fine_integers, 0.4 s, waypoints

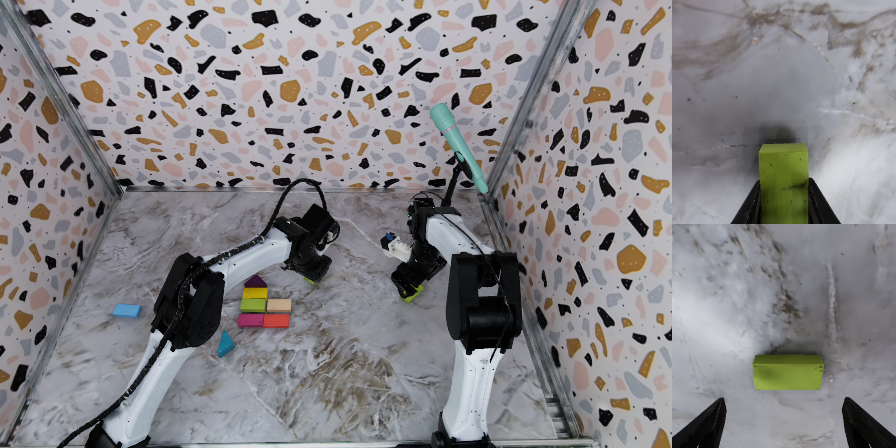R 382 -288 54, 0 0 -100, 66 -75 0, 83. L 438 -40 27, 28 -18 -94, -55 -84 0, 29. Camera -129 -63 897, 64 -3 -77, -2 -100 3
38222,-28796,5394,29338,11131,-41,8285,43803,-3962,2675,28803,-8625,4878,2862

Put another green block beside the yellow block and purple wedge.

38221,-28796,5392,29338,11131,-41,8340,42951,-2342,6791,27380,-11696,4821,1842
